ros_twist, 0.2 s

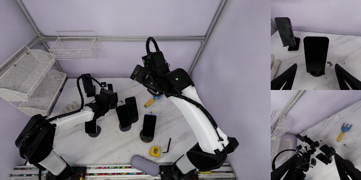R 355 -104 385, 73 26 -63, -16 -83 -53, 92. L 433 118 148, 86 11 -50, 12 -99 -1, 92. Camera -57 -62 795, 64 -1 -77, -1 -100 1

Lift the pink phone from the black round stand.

right_twist: {linear: {x: 0.000, y: -0.003, z: 0.004}, angular: {x: 0.01, y: -0.01, z: 0.00}}
right_gripper: {position: 0.092}
left_twist: {linear: {x: 0.002, y: -0.001, z: 0.002}, angular: {x: 0.00, y: -0.01, z: 0.02}}
left_gripper: {position: 0.093}
